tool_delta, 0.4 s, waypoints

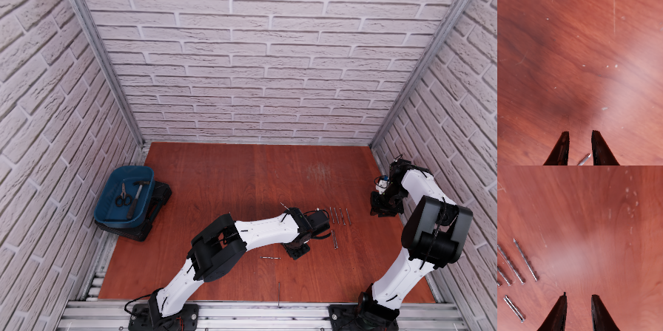R 505 812 433, -1 100 -1, 96 0 -27, 22. L 174 854 320, 7 99 15, 52 9 -85, 21. Camera 887, 2 78 63, 100 -3 0

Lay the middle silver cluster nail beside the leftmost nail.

R500500500500500500499 L423486485486487563501
